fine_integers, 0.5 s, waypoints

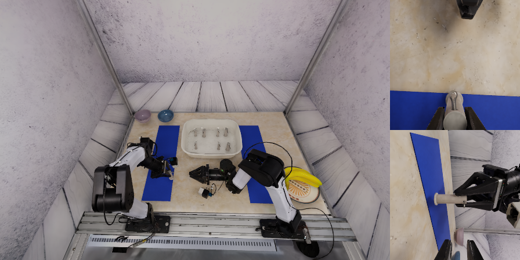R 217 110 80, 2 100 -7, 5 7 100, 14. L 224 233 74, 2 -53 -84, -100 -7 2, 19. Camera -157 50 862, 65 6 -76, 4 -100 -4
21703,10975,7950,-835,-22874,-21275,1419,22447,23269,7408,19753,-18243,5516,1934

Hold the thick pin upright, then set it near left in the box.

21419,3865,12488,-2121,-23310,-22512,1425,25359,17401,13738,20769,-15137,8246,628
